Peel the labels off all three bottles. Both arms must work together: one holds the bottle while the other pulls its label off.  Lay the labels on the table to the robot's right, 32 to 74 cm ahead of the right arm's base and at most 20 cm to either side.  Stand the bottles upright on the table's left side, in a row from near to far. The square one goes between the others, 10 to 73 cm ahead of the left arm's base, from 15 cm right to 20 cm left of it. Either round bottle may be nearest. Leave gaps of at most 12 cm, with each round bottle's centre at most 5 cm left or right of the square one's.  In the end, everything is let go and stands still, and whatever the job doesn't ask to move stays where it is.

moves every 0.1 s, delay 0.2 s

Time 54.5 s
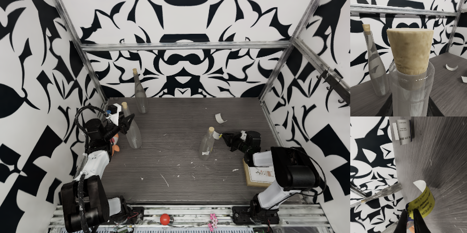C551 R569706377450539577506591458007 L447659379556505583583499444033

hold
hold
hold
hold
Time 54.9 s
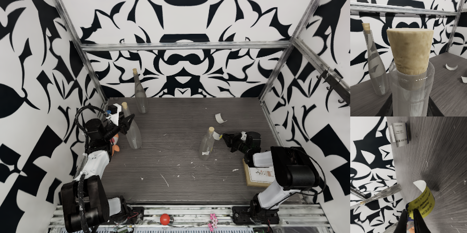C551 R569707377451540578506590457007 L447659379556506583583498444033

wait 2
L500503500
L500507500
L500507500
L500506500
R499499500500500500525 L500504500501500500540
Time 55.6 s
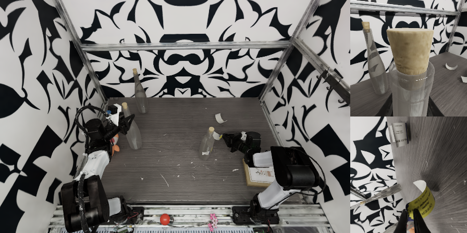C551 R569707377451540578506590457007 L447660379556506583583498444033

R500500500500500500525 L500504500500500500540
R500500500500500500519 L500506500499500500533
L500513500495500498500
L500516500493500498500
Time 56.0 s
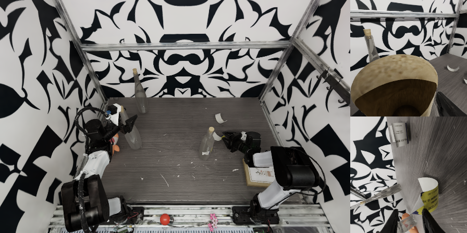C551 R569707377451540578506590457031 L447657380556502583583503444071

L501516500493501498500
L500514500494500498500
R501493496502498499500 L500512487494504499500
R502485491504496497500 L499507474496507499500
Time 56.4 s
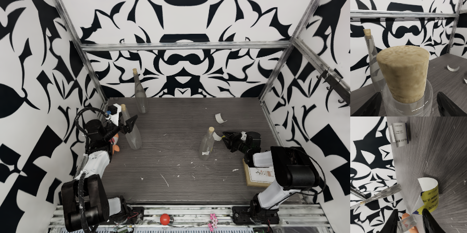C551 R569707377451540578506590457031 L447659380556503583583501444072

R509473487507497494500 L490500460499504500500
R514462484509499491500 L485491451502501501500
R513457483511501488500 L489488454503498502500
R510459481510503485500 L496491461502497502500
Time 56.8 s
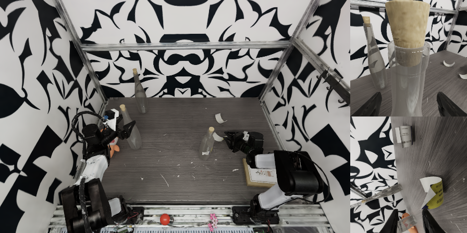C551 R573700375453536581509593463031 L442662370556506583583497444072

R499466482511503482500 L516497472
R490471484512502479500 L528501479499499500500
R482472486514501476500 L546501485499502499500
R483470488515501474500 L557501489500503499500
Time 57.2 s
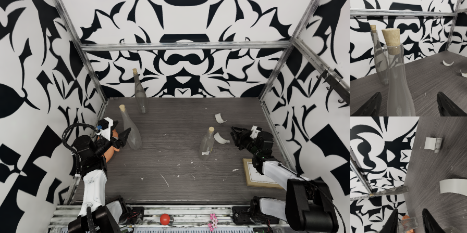C551 R573683370459527587522596480031 L445659360555504584584501445072

R487464491516502472500 L561501493500504498500
R491459494517503471500 L560502496500504496500
R492451497518503471500 L558501499501503495500
R491447497519503472500 L559498502503503495500
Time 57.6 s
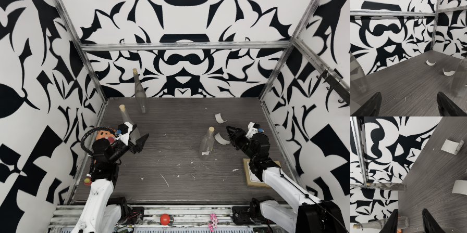C551 R565673366463523590544590496031 L469660354567505574575501433072

R489446495520502474500 L562496503504503495500
R487447494520502476500 L564494503506503495500
R487449493519502479500 L565494500506504496500
R487449493517503483500 L567486497508504495500
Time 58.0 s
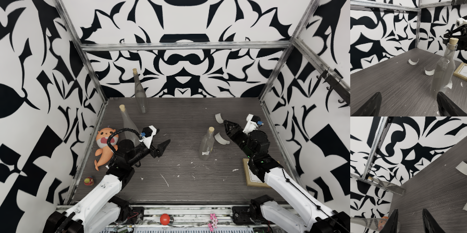C551 R559658365466513593564576513031 L494669350576510564564497424072

R488455491514502488500 L565477494509504493500
R488461489511500492500 L564472493509505492500
R495474492507500495500 L551469495509504491500
R499483495504501497500 L541470498507503491500
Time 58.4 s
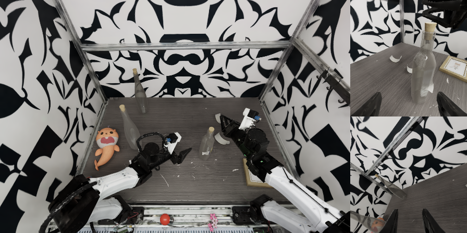C551 R553646363466504594573564524031 L518675344583512554555499416072

R502487497502501498500 L523471502506500492500
R502488496 L510472504506499493500
R501487496 L503475505505498493500
R501487496 L502477505504498494500
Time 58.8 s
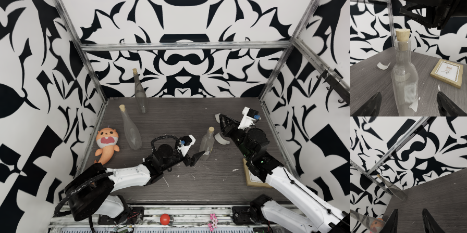C551 R552645363466503594574562525031 L528673342586509551551500414072

R500488497 L502477505504498494500
R500493498 L502478505504499494500
R500498499 L501481504504499495500
L501487501502500496500
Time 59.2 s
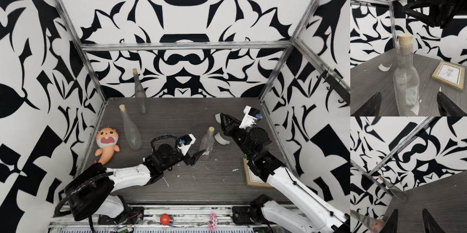C551 R553641362466501594574562526031 L528670343585506552552500415072

L501494500
L500497500
hold
hold
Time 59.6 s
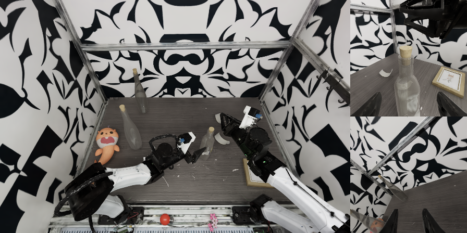C551 R553642362466502594575561526031 L528667343585502552552500415072

hold
L506500504
L511499509
L521500517
L526503522
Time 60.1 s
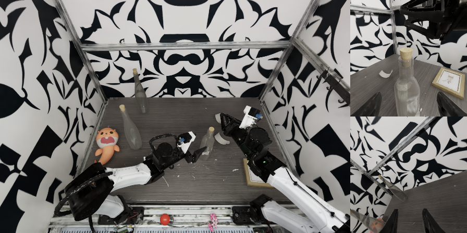C551 R553642362466502594575561526031 L530666344585501552552500415072

L529505523
L529505521
L524506517
L521507513
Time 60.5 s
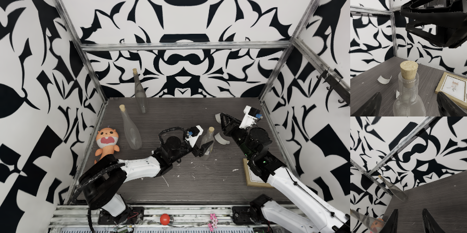C551 R553642362466502594575561526031 L539665351585501552552500415072

L512509508
L506510504
L502511501498500503500
L502511500498500503500
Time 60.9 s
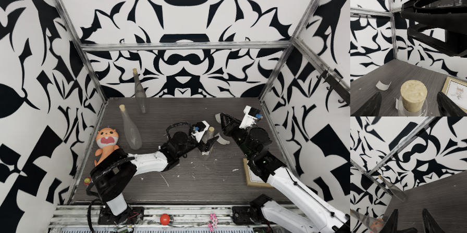C551 R553642362466502594575561526031 L544664355585500552552500415072

L502511500498500503500
L502511500498500503500
L501509500499500503460
L500506500499500502460
L500502500500499501460
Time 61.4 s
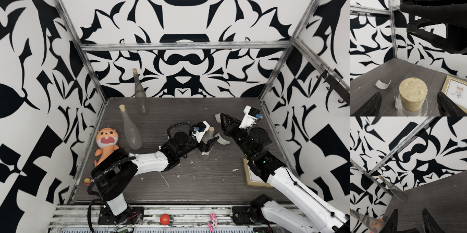C551 R553642362466502594575561526031 L544666355585502552552500415053

L500501500500499500468
L499501501500499500470
L499501501500500500470
L499501501500500500470
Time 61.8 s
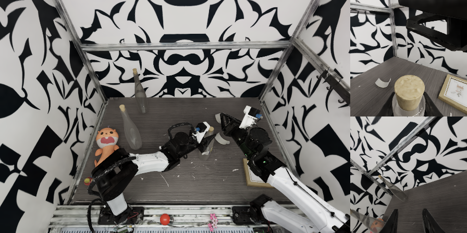C551 R553642362466502594575561526031 L544666355585502552552500415031

L497479503503497496490
L495457506507495492490
L492443510506493492490
L490429512507492491490
L483417516508491490490
L475405518510490488490
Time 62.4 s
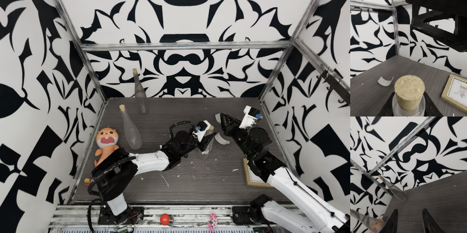C551 R553642362466502594575561526031 L544666358582507556557500418031

L464401524510488488490
L455403529510485489490
R502501503500507500500 L451410531509484491490
R504502505500513501500 L450416531508484493490
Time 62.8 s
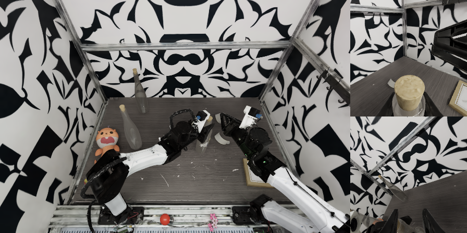C551 R553642362467502594575561525031 L537651368574507567567500426031

R493506505500515501500 L452419529507484494490
R485511506499516501500 L453419527507485494490
R470516505499515500500 L458421521508488494490
R462516504499515501500 L463425517508491494490
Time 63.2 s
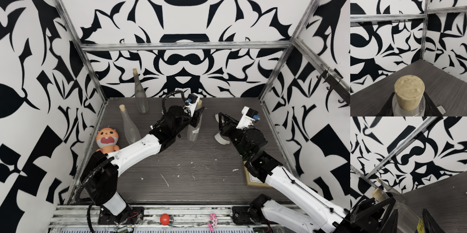C551 R548643362473502596577561520031 L527642380563511577577501437031

R453514503500514500500 L469435512508493494490
R450511502501514500500 L472443510508494494490
R453508501502512501500 L481453504509496494490
R456506499503510502500 L488459500509498494490
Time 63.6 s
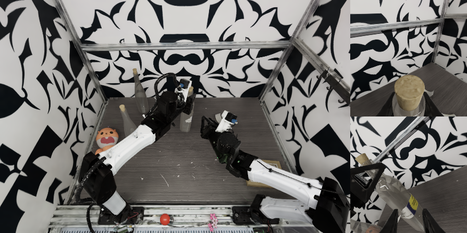C551 R529649363479504598580559514031 L518632387555512582583501444031

R467506501502508502500 L493460497510499494490
R473506502502506502500 L494458497511500493490
R487506502501505501500 L495456497512500492490
R495506501500504500500 L495454497512500492490
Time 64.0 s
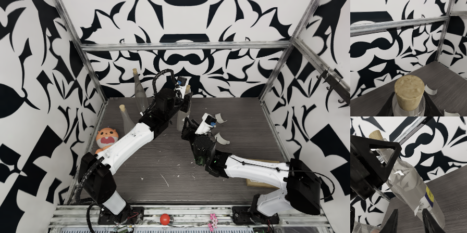C551 R514650363484501599579560512031 L516633388554516583584501446031

R500507500499503498500 L495456497512500492490
R500507500 L495460497511500493490
R499509499499501497500 L496469496509500494490
R499510499499501497500 L497477496506500495490
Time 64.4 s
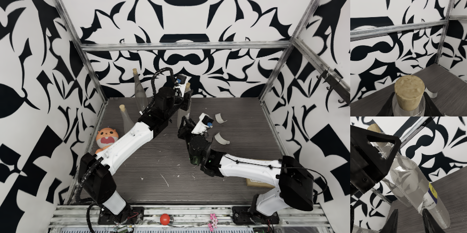C551 R513649363486499599578562511031 L516628388554510584584501446031

R498510499499501497500 L497483495505500496490
R498510500499500497500 L497487495503500497490
R499508500 L498491496
R501505500 L500498498
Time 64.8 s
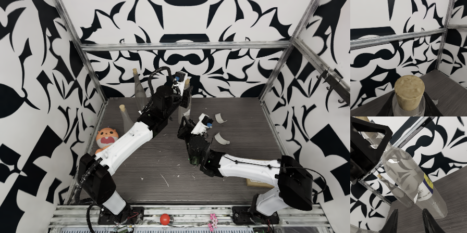C551 R513650363487500599578561510031 L515622388554503584584501446031

R501504500 L501504500
R501504500 L502507501
R501503500 L502507501
L502507501
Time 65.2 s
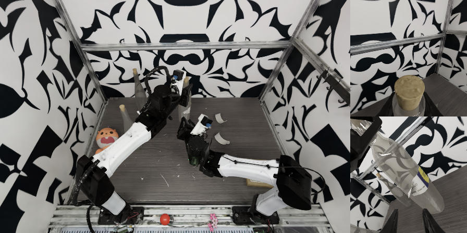C551 R513651363487500599579560510031 L514620387554501584584501446031

L502507501
L502507501
L501507502
L501507502
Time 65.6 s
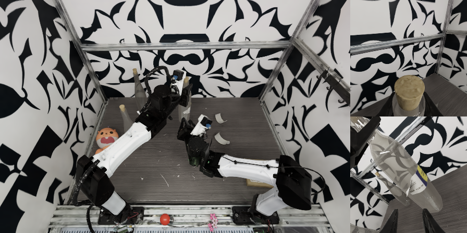C551 R513652363487500599579560510031 L514620387554502584584500446031

L501506502
L502506501
L502506501
L501506501
L501505502
L501504502
L501504501
L501504501
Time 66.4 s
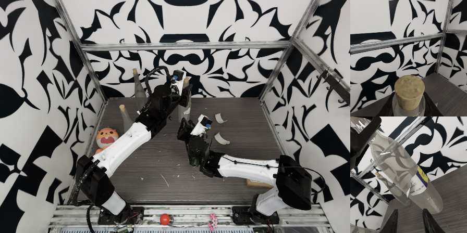C551 R513652363487501599579560510031 L514621387554502584584500446031

L501503501
R498500504498500501500 L501503501
R496501508497500503500 L501503501
R495501515496500502500 L501503501
R494501522496501502500 L500502501
R494503524496501500500
R493505523497501499500
R495505519497501499500
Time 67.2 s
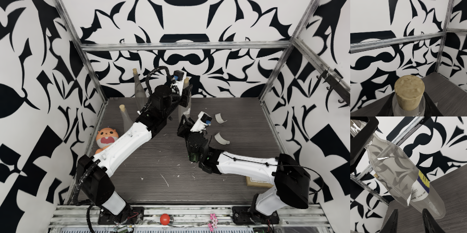C551 R513651369488502599579561508031 L515621387554503584584500446031

R496503517498502500500
R496501511
R496500507
R496501504
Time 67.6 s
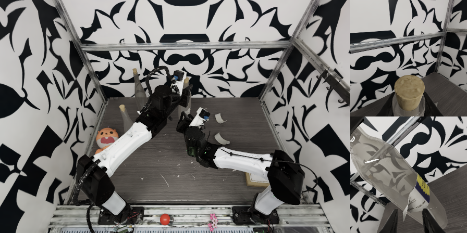C551 R513652374490504599580560505031 L515622387554503584584500446031

R497500503
R496500503499500501468
R496501503499500501468
R495500502499499501486 L502500499
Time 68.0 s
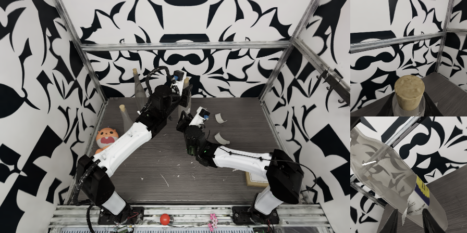C551 R513653374491504600580560504014 L513622388552503585585501448031

R497500501499499501488 L503500498
R498500500500500501488 L504500497
R498500500500500500488 L504500497
R494500499500492500490 L504500498
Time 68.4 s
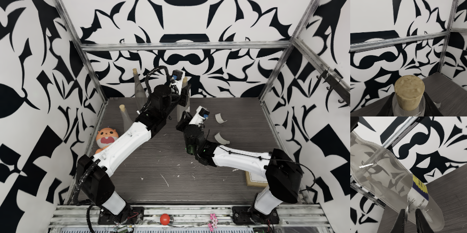C551 R513653375491505599579561504013 L513622389551503586586501449031

R490501497500484500490 L504500497
R498501496500480500490 L504500497
R507501493500476500490 L505500497500503499490
R522499493500480500490 L506498496500503499490
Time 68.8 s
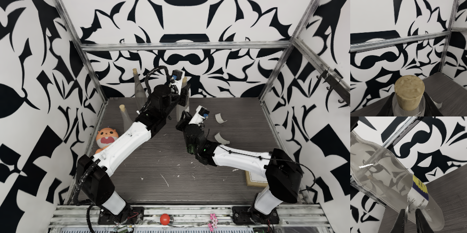C551 R513653375485505599578561508013 L512622389550503586586502450031

R535499495501485500490 L505497496500503499490
R545500497501493499490 L501498499
R552501499501500498490 L496500502
R553502500501506498490 L492500504501498503490
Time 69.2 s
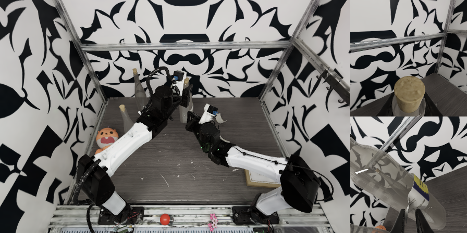C551 R521652374468506595574564521013 L516622386555502583583497445031

R556503501501511497490 L487500508502495504490
R552503502501513497490 L483500510502492505490
R550503504501514497490 L480500513503490505490
R543504505501515496490 L477500515503488506490
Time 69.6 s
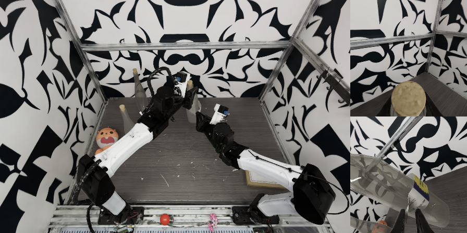C551 R530652373465505594572565524013 L521622383563502577577494437031

R538504505500515496490 L475501516503487506490
R520503498501508497490 L481499512502489503490
R511502495501504497490 L491496505502494500490
R509501495501503497490 L498495500501497499490
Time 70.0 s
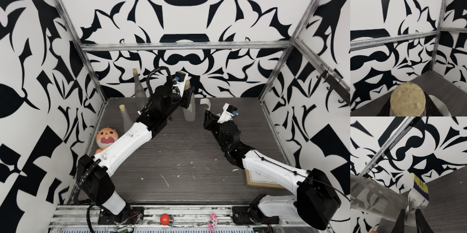C551 R539653376476506597575564515013 L515623387556504583583501444031

R509500495501503498490 L501495498
R507500496501502498490 L501495498
R505500497 L501495498
R502501499 L502495498
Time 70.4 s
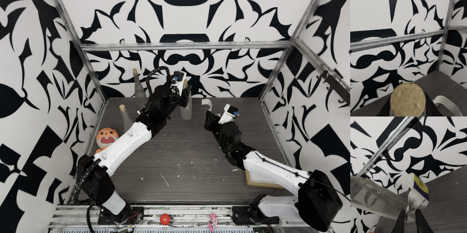C551 R540653375478506597577563514013 L514623388553504585585502447031

L502495498
L501495498
L501495499
L500496499
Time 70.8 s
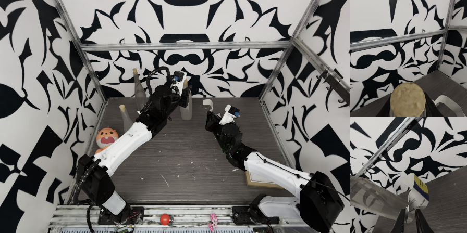C551 R541653375478506597577562514013 L514623388553504585585502447031

L500495499
L500495499
L500496499
L500496499
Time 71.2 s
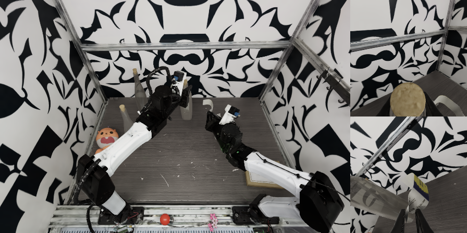C551 R541653375478506597577562514013 L514623388553504585585501447031

L500496499
L500496499
L499496500
L499496499
L500497500
L500498500
L499497500
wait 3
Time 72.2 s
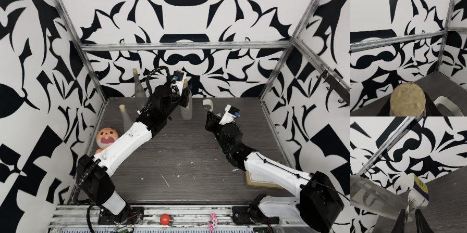C551 R541653375478506597577562514013 L514622388553504585585501447031

hold
R505505499497500508490 L500502499499507500490
R509510498495499515490 L500504498498515501490
R519522498492501521490 L487507502498518502490
R526528499490503525490 L472510507497518503490
R532533501490505528490 L457514511496516504490
R534534502490507530490 L449518511495516505490
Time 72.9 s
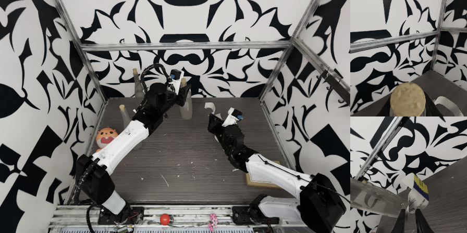C551 R547661374480511597569572506013 L510622391562504578578500437031

R536533504491508531490 L447520512494515505490
R536530504491508531490 L447520515493515506490
R536527506491509532490 L450520520492514506490
R536528507491510531490 L451523528491514506490
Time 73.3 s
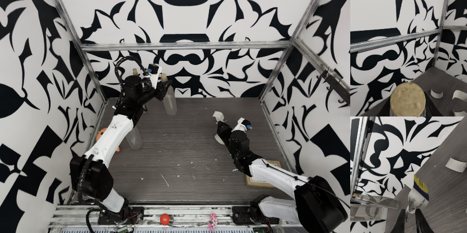C551 R561676374487521597548587488013 L487622399567505574574501433031

R535532508490510531490 L451539531489513505490
R536536507490511530490 L450553530486511505490
R536538507491512530490 L455567520484511504490
R535537508493512530490 L460572511484510504490
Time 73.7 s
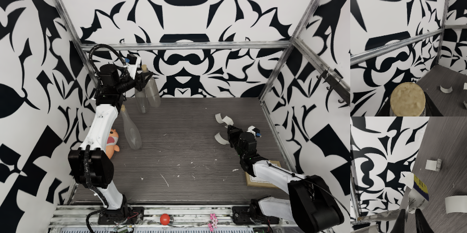C551 R576688376495530595519594471013 L467620409571506570570506429031

R534535509495513527490 L467579500486510503490
R533533509497513524490 L471585495488509502490
R526525508500511519490 L479592493488508500490
R520519508502510516490 L485594494488508499490
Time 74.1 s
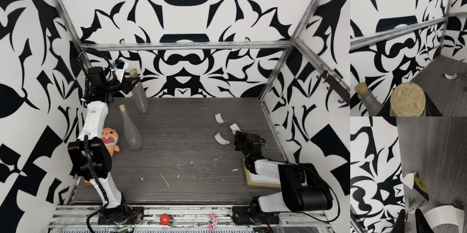C551 R590703376502541591489591459013 L453634412573513567567506426031

R512512507503506511490 L493581496490507499490
R507509506503504507490 L497569497492507499490
R503504505504502504490 L500555496493506499490
R501502503503501503490 L501548495493505498490
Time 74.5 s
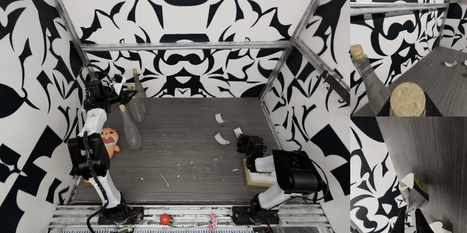C551 R595710377505543590475588460013 L448653412575517564565503424031

R501502501 L501545494492505498490
R501502501 L501545494490504497490
R500502501 L500543495489504497490
R500502501 L500542494489503497490
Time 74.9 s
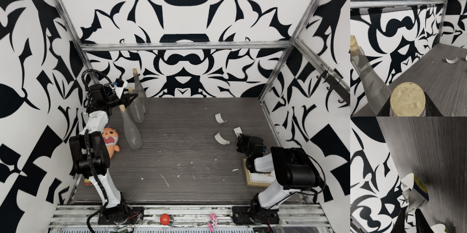C551 R596711378504541591473588461013 L448656412575516564564507423031

L500540494488503496490
L500539494488503496490
L500538494488503496490
L500538494488503496490
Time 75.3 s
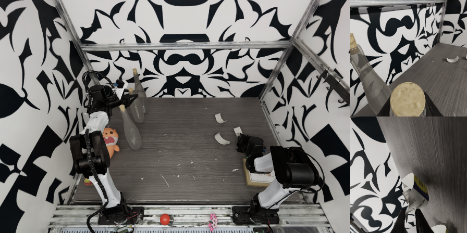C551 R596711378504540591472588462012 L448657412575516564563508423031

L501535494488503497490
L501524495491502497490
L502511496495502498490
L502501497
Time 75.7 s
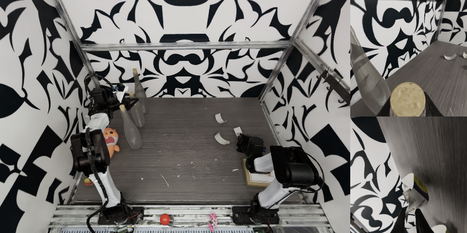C551 R596711378504540592472588463012 L448666412577520561562500422031

L501498498
L501498499
L500498500
L500498500
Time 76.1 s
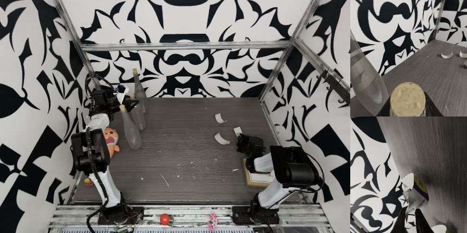C551 R596711378504540592472588463012 L449667411578520560561498421031

L500498500
L500498500
L500498500
L500498500
L500498500
L500498500
L500498500
L500498500
L500498500
L500498500
hold
L500502500
L500506500
L500506500
L500506500
R501501500499500500518 L500506500500500501540
R501501500499500500518 L500506500500500501540
R500500500499500500515 L499506500499499500535
R500497501 L499508500
R500495502 L499510500497499500500
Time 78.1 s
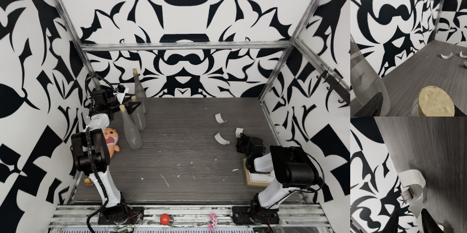C551 R596712378504542590472587460029 L449666411578518559560500420071

R500494503 L499509500496499500500
R500494503 L499508500497499500500
R500494502 L499508500497499500500
R500488498 L495506491497501500500
